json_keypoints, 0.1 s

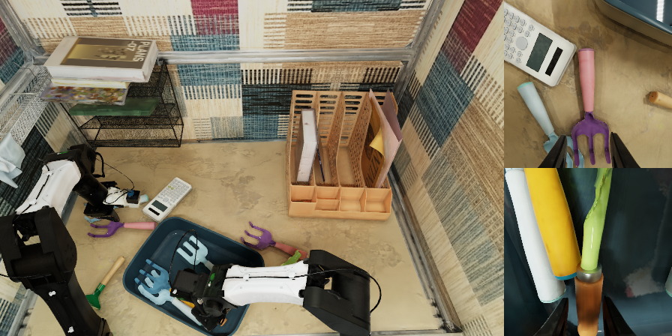R 105 49 32, 7 16 -99, 74 -67 -6, 35. L 372 344 107, 4 -20 -98, -100 8 -5, 40. Camera -115 -55 899, 63 -1 -78, -3 -100 -1
{"right": {"points": [97.0, 29.7, 150.1, 84.8, 67.1, 33.5, 125.0, 30.3, 30.2]}, "left": {"points": [367.9, 368.1, 224.6, 342.4, 346.0, 105.6, 402.4, 341.2, 108.9]}}

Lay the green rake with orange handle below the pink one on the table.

{"right": {"points": [99.7, 28.0, 129.7, 86.6, 65.5, 13.3, 126.9, 28.9, 9.7]}, "left": {"points": [368.0, 368.1, 224.7, 342.7, 346.0, 105.7, 402.2, 341.3, 109.0]}}
